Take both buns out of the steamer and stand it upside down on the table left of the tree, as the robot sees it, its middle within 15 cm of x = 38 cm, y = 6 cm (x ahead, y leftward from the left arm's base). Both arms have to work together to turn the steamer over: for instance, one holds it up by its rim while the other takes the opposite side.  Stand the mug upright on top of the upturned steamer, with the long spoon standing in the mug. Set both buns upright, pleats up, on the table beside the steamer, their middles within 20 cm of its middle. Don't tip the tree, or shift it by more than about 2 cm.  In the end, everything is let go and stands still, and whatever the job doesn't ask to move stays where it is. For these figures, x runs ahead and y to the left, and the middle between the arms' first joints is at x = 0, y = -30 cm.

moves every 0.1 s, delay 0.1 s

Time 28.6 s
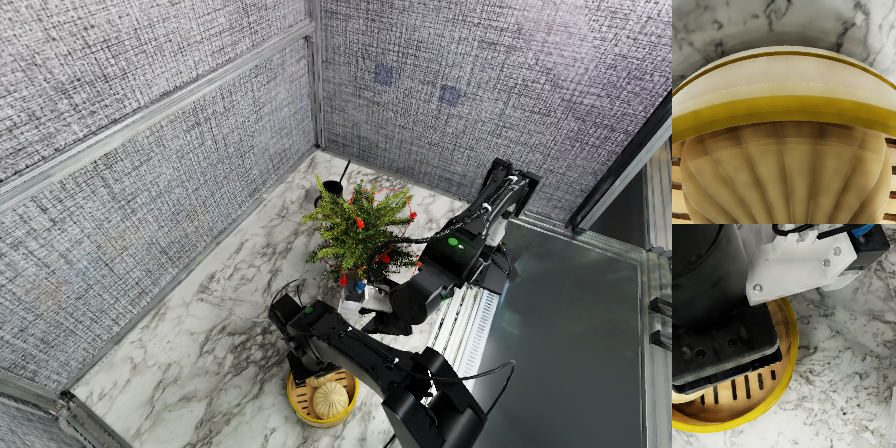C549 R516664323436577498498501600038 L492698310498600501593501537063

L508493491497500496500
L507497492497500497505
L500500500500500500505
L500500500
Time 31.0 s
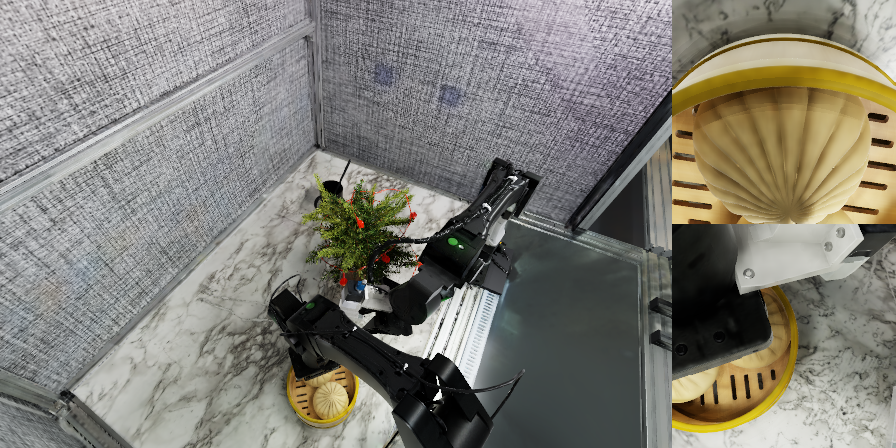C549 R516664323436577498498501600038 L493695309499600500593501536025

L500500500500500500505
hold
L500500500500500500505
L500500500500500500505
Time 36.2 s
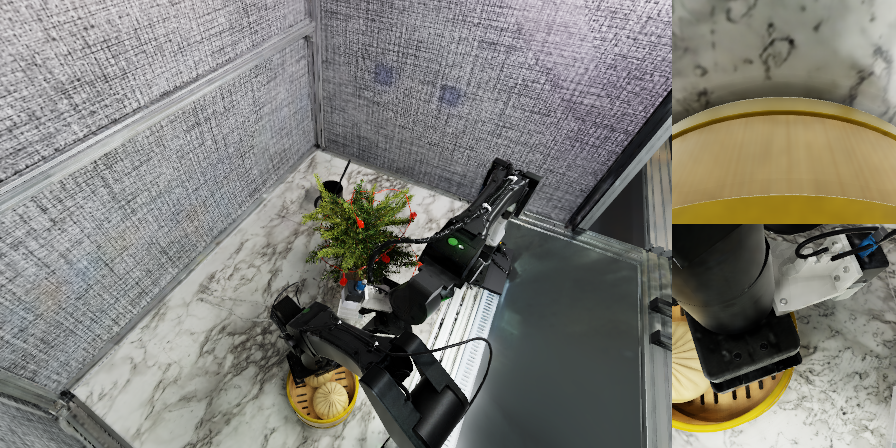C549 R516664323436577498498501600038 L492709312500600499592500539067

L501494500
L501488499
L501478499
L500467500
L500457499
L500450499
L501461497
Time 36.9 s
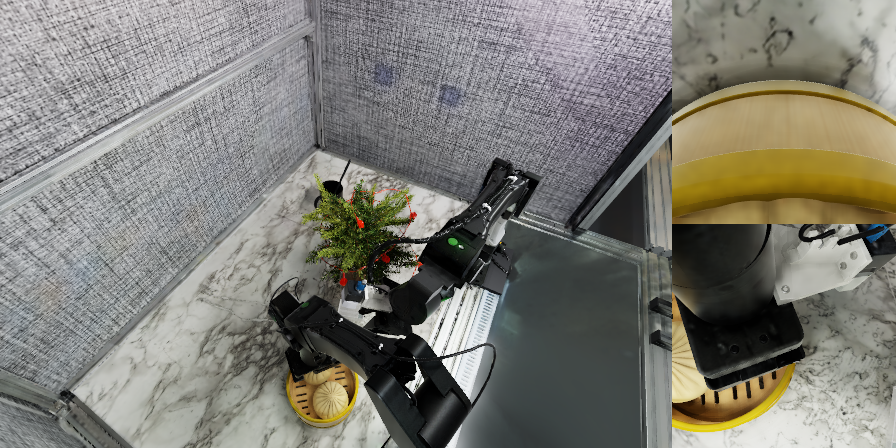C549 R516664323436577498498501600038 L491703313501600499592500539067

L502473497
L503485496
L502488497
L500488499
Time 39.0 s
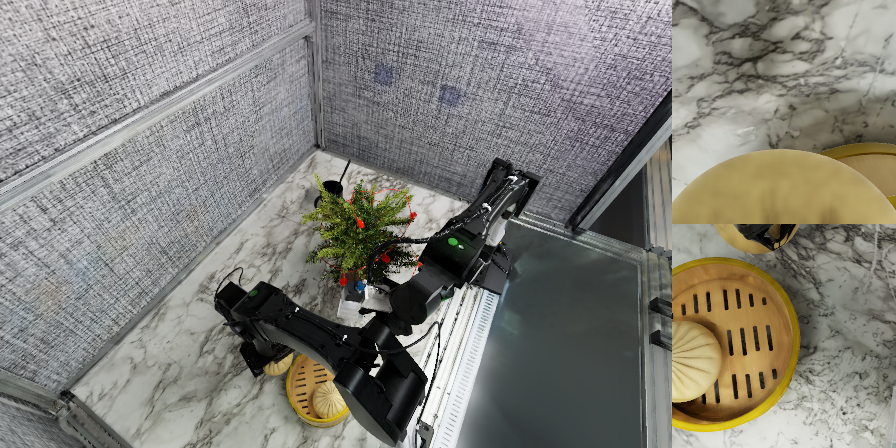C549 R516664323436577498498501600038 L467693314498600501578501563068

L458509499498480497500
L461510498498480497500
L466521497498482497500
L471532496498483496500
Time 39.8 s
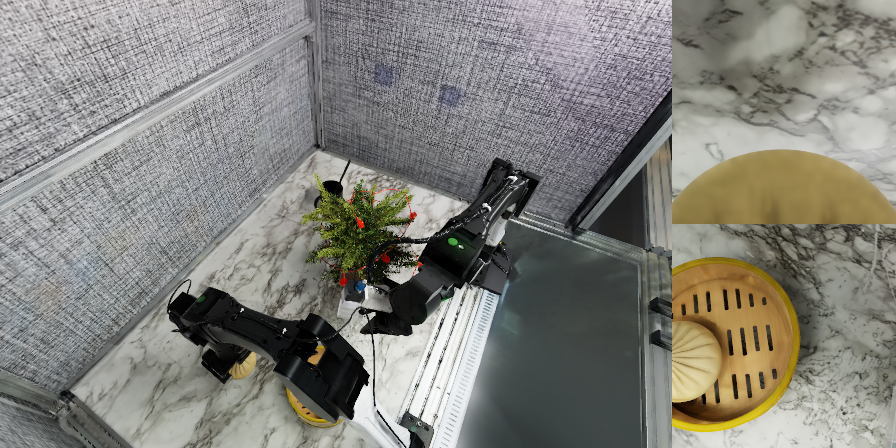C549 R516664323436577498498501600038 L447701314501600499556500583068

L497546498500497499500
L497541498499497499500
L497534499
L496525499
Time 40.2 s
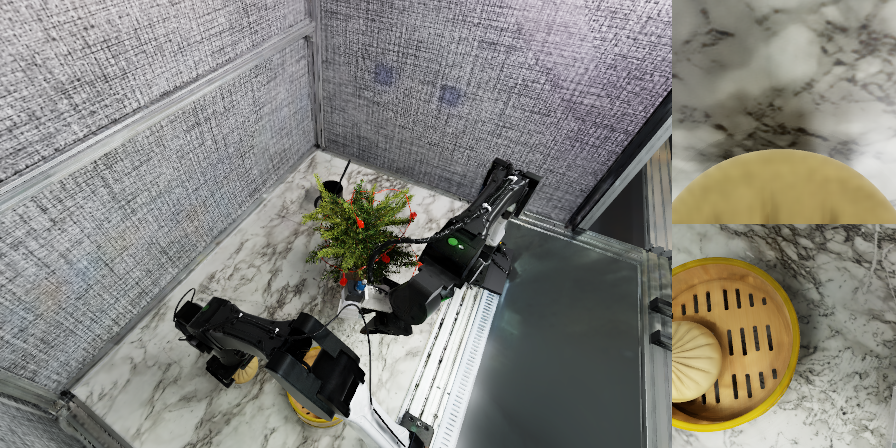C549 R516665323436577498498501600038 L447710314501600499555500583068

L498519498
L500517497500498499519
L502516496499498498519
L502516496499498498513
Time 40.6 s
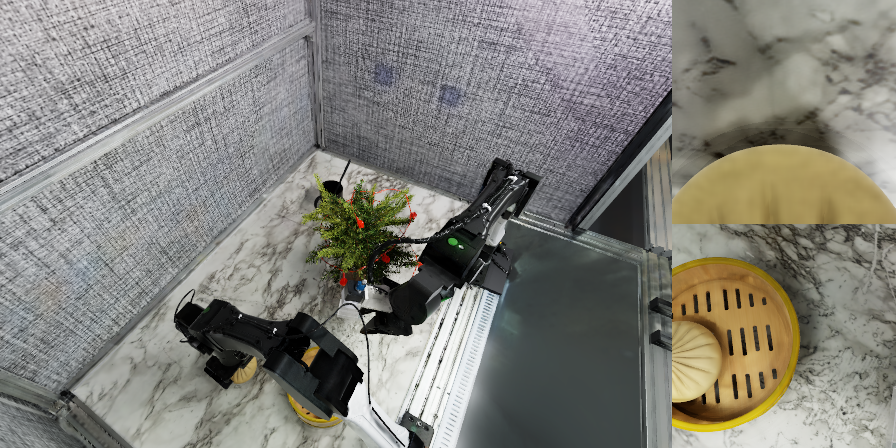C549 R516665323436577498498501600038 L446711315499600500555500583080

L502514496499498498500
L502513496499498498500
L502510497
L500489499
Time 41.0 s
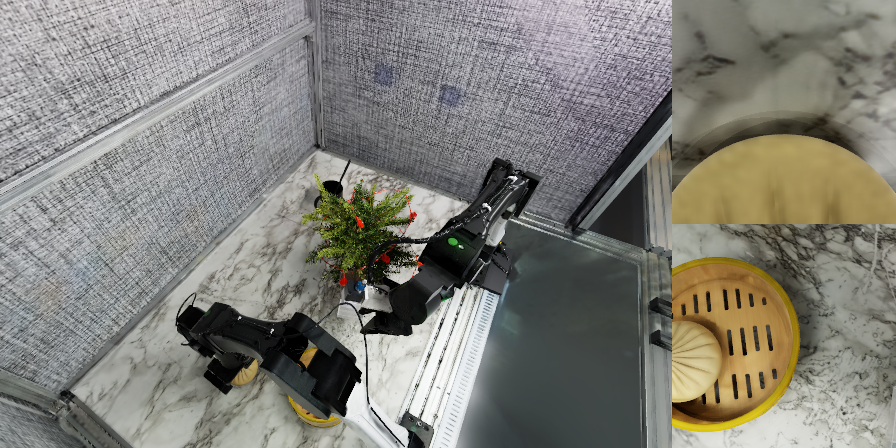C549 R516665323436577498498501600038 L446714314501600499554500584086

L500470500
L502448500
L505431499501502501500
L523429492501506501500
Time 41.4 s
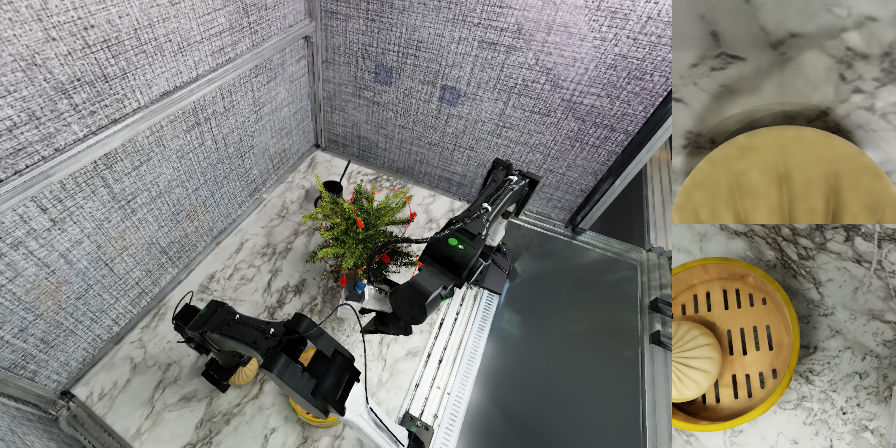C549 R516665323436577498498501600038 L445710314501600499553500585086

L540432487501510501500
L552448483500513500500
L555466483499515499500
L548480487499515498500
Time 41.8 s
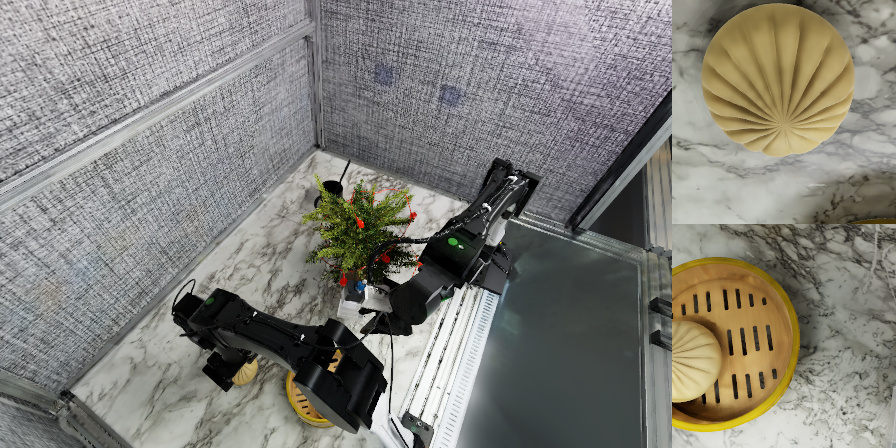C549 R516665323436577498498501600038 L454693310499600500557500582086

L545484489499516499500
L543483489500516501500
L541481490501515502500
L541480490502515502500
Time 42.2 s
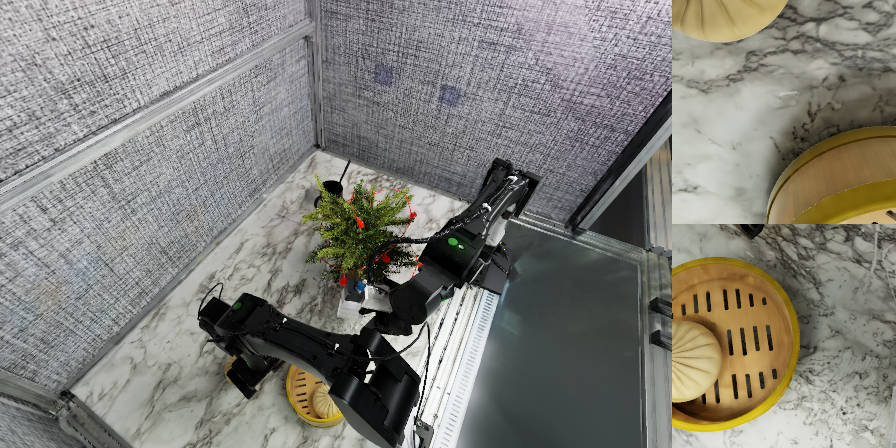C549 R516665323436577498498501600038 L467691306503600498565500576086

L541481490502515502500
L541484489501515501500
L542484488500515501500
L539485489500514501500
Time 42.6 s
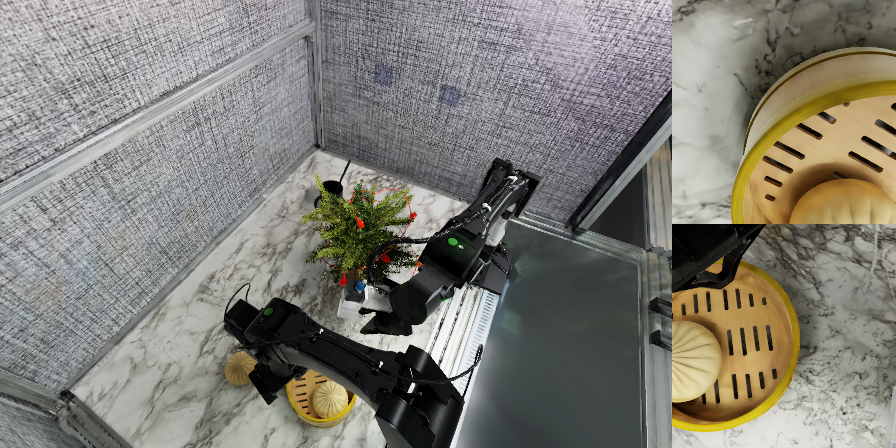C549 R516665323436577498498501600038 L479688303501600499574500568086

L536486489500513500500
L531488490500511500500
L527490491500510500500
L524491492500509500500
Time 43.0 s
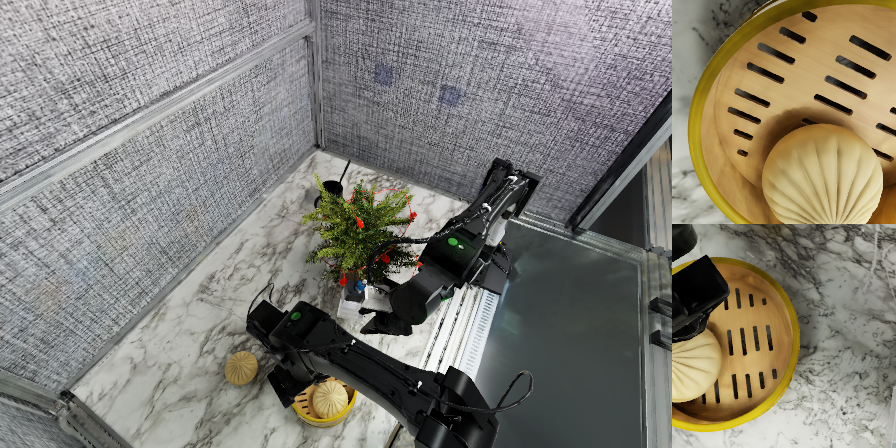C549 R516665323436577498498501600038 L490685300500600500581500559086

L520491493500508500500
L517492494500507500500
L516493495500506500500
L516493495500506500500
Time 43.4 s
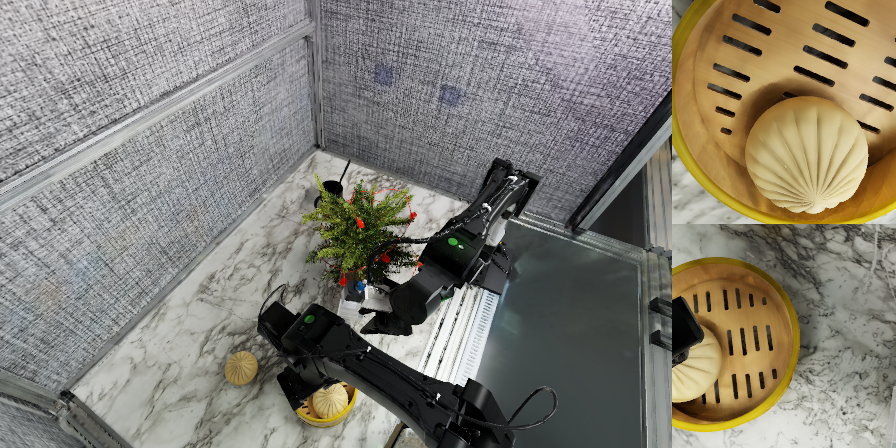C549 R516665323436577498498501600038 L494684298500600500583500556086

L516493495500506500500
L515493495500506500500
L513494496500505500500
L510494497500505500500
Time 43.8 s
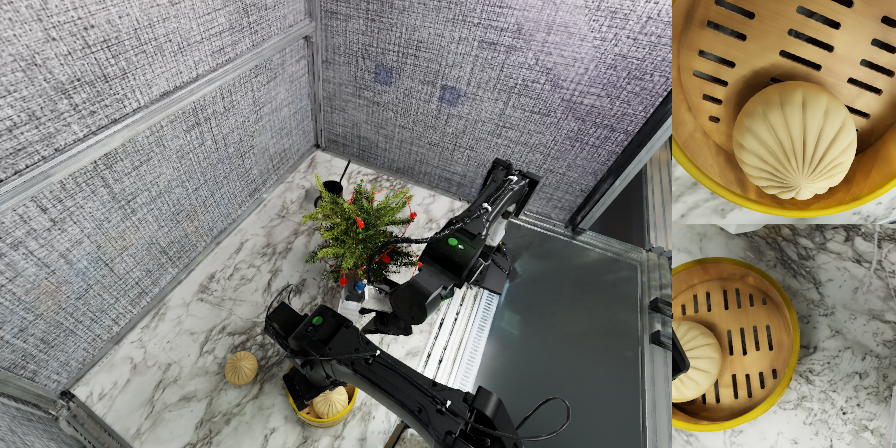C549 R516665323436577498498501600038 L497683298500600500584500554086

L508495497500504500500
L507495497500504500500
L507495498500504500500
L507495498500504500500
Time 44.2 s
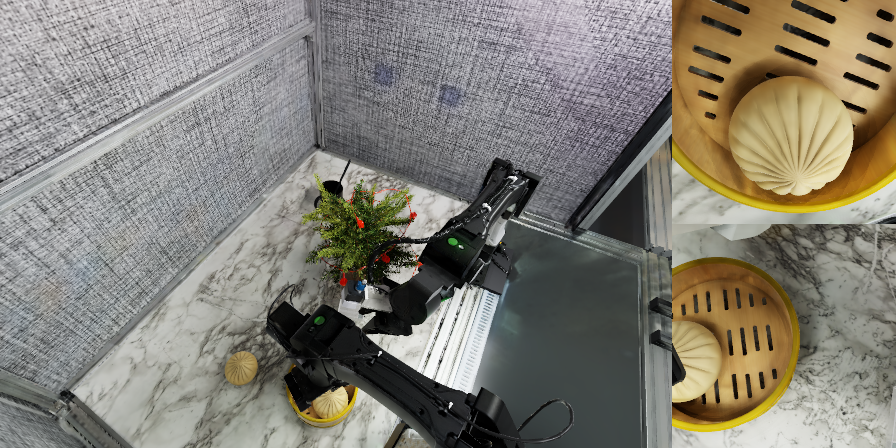C549 R516665323436577498498501600038 L498683297500600499585500553086

L506496498500503500500
L503497498
L501499499
hold
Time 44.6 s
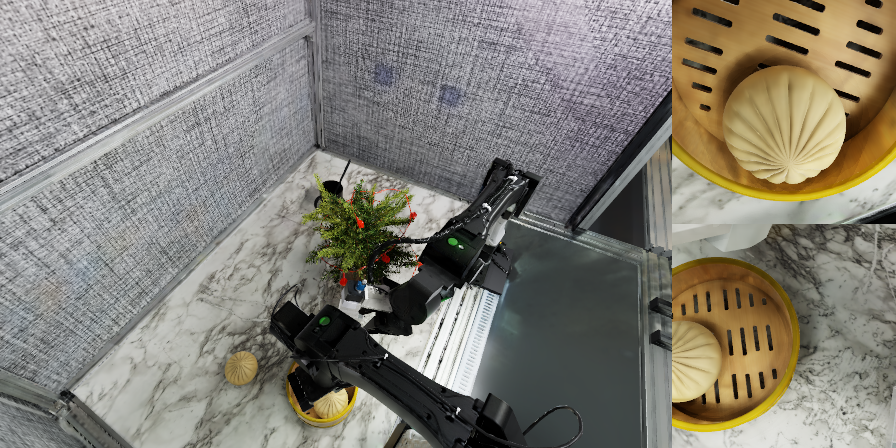C549 R516665323436577498498501600038 L499682297500600499586500551086

hold
hold
L500511501
L500523501500501500500
L500534502
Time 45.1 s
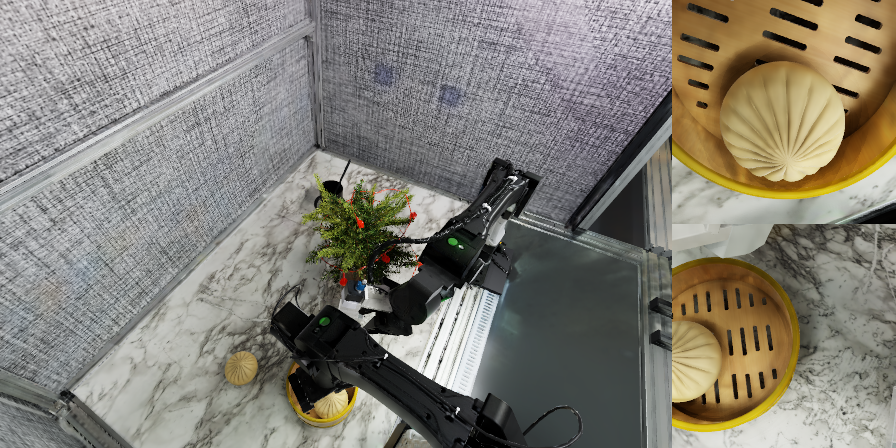C549 R516665323436577498498501600038 L500683296502600498586499550086

L497538505502501503500
L493537508503501504500
L491535509504501505500
L489530510504500505500
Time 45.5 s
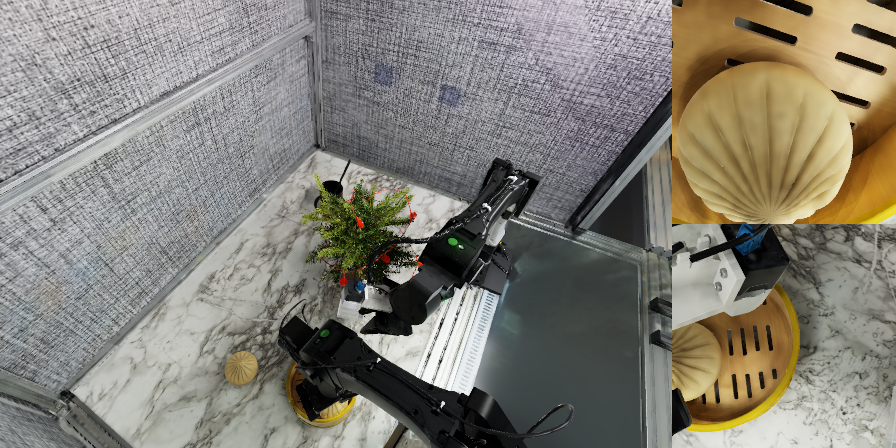C549 R516665323436577498498501600038 L503695295504600496587498549086

L489529509504500505500
L490525509503500504500
L491523507503500503500
L493519506502500502500
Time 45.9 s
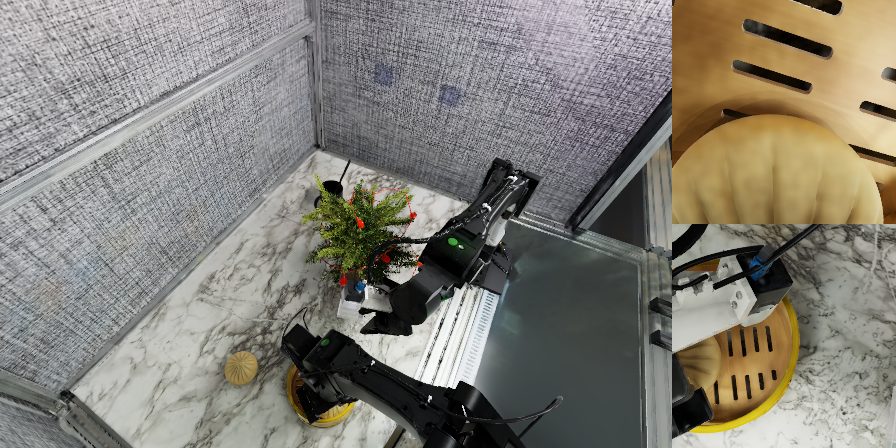C549 R516665323436577498498501600038 L501704296502600498587500549086

L494516505
L495510504
L496507503
L497504502500499501495
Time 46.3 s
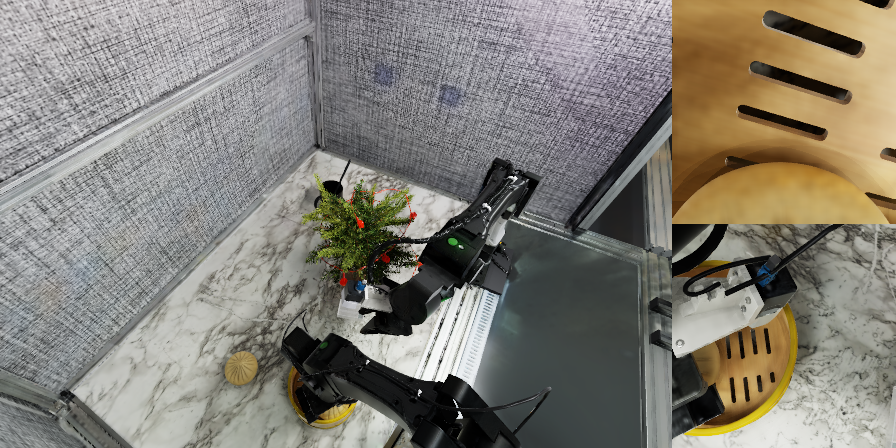C549 R516665323436577498498501600038 L500707297501600499587500549086

L498504501500499500495
L499504501500499500490
L499504501500499500490
L498503501500499501490
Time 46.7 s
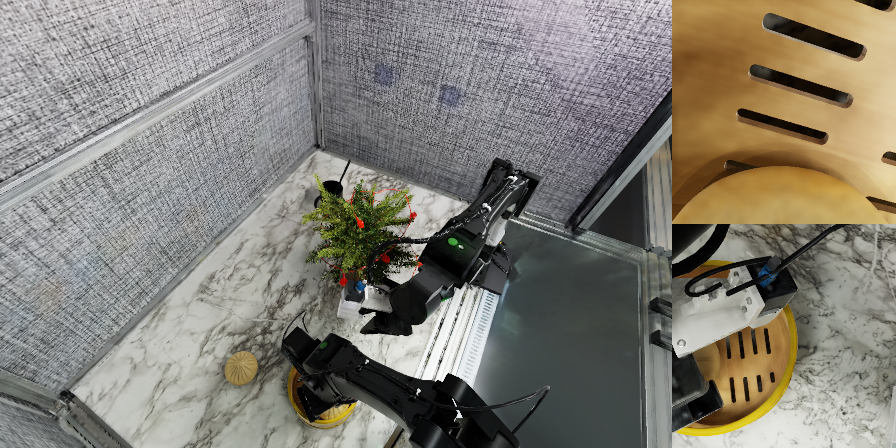C549 R516665323436577498498501600038 L500708297501600499587500549079

L499502501500500501490
L499501501500500501490
L499501501500499500490
L499500501501499500495
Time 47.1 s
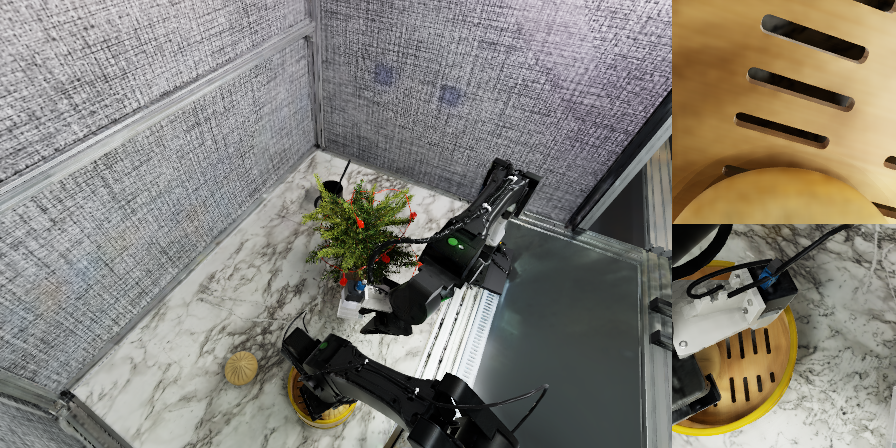C549 R516665323436577498498501600038 L500708297501600499587500548068

L499500501501499500495
L499500501501499501495
L499500501501500501505
L499493501
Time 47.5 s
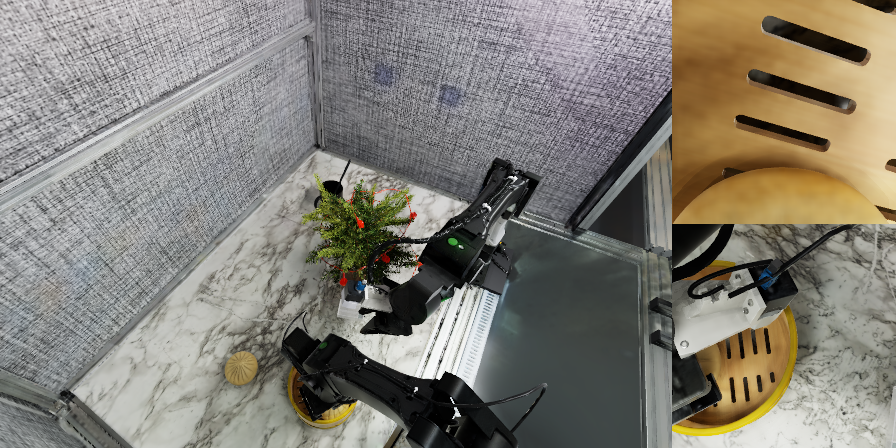C549 R516665323436577498498501600038 L500709297501600499587500549068

L499486501
L498476502
L498466503
L499459502
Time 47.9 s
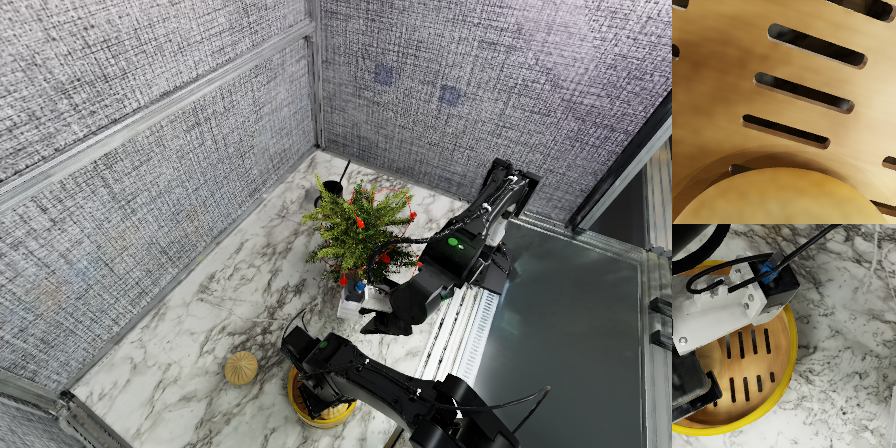C549 R516665323436577498498501600038 L500707297500600499587501549068

L502456499
L506469496498500497500
L508481494497500497500
L509491493497500497500
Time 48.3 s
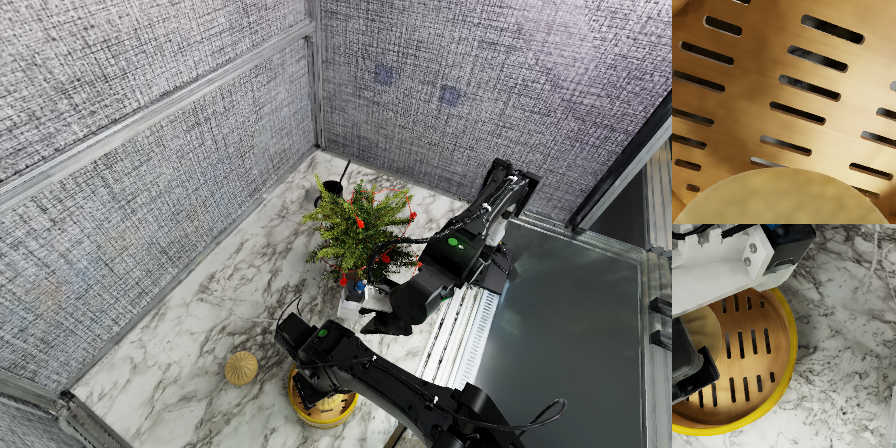C549 R516665323436577498498501600038 L497696299497600502587502549068

L507493495498500497500
L505493497
L504493498
L502493499
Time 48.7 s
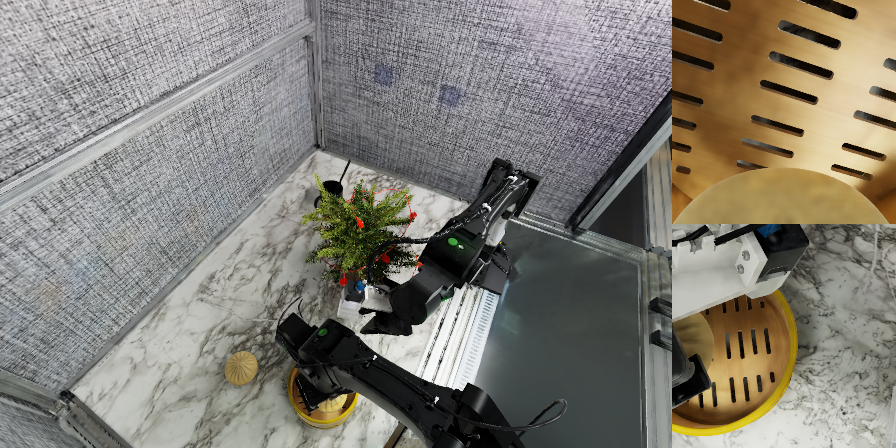C549 R516665323436577498498501600038 L499696298500600499587501549068

L501495500
L500496500
hold
hold
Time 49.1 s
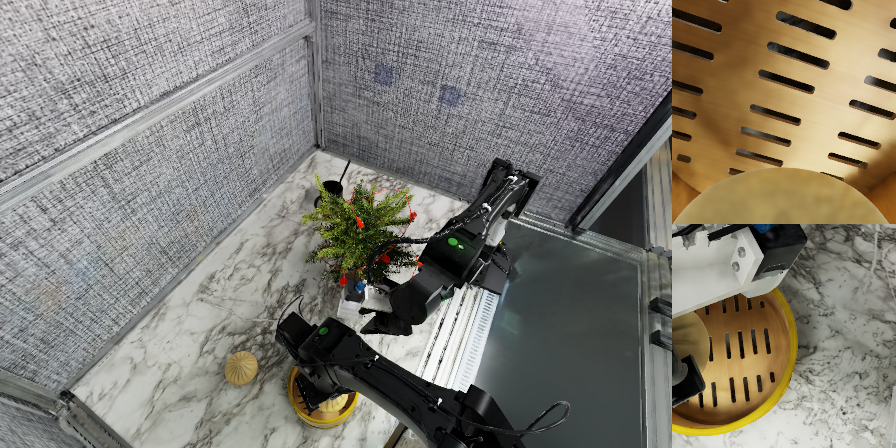C549 R516665323436577498498501600038 L499694298500600499587500549068

hold
hold
R500501500 L486500498500497501500
L472500495500492500500
L459501492500489500500
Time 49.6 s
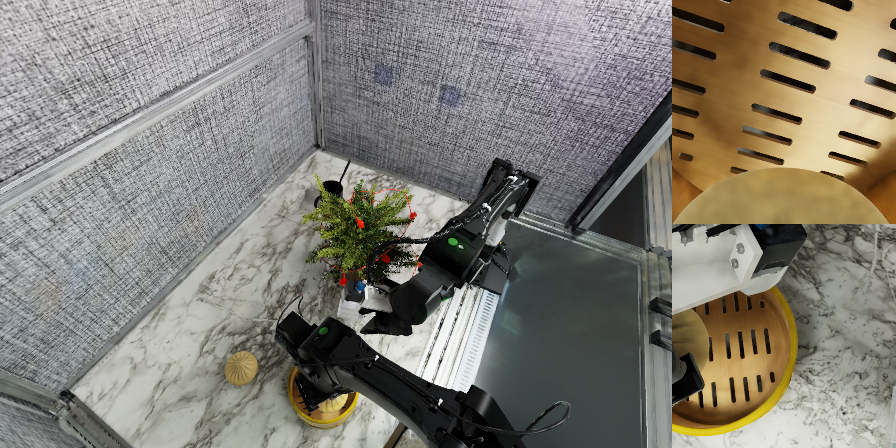C549 R516665323436577498498501600038 L498693298500600500586500551068

L455504490499488499500
L460504492500491500500
R496507497500503500500 L458504493500491501500
R492514494500506501500 L456504493500491501500
